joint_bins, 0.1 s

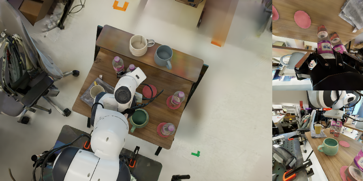R joints -6 39 10 -115 -12 187 -3, 728 77 158, 55 12 -82, -26 96 -3, 59. Camera 391 -90 1264, 22 10 -97, 40 -91 0

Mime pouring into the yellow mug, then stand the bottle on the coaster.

135 123 123 129 127 108 132 57
